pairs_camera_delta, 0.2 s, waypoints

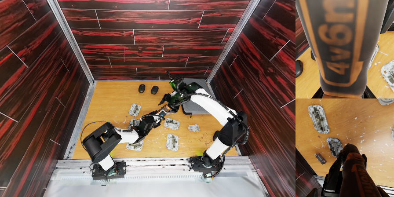R 106 59 780, -53 47 71, 76 63 16, 70. L 70 107 839, 49 -46 74, 67 74 2, 40. Camera 862, 1 -60 -80

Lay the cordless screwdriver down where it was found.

R: position x=+8 y=+1 z=-5 rotation rx=-1.0 ry=+0.8 rz=-0.5 | L: position x=+2 y=-8 z=-8 rotation rx=+1.6 ry=+1.0 rz=-0.7 grip=-40
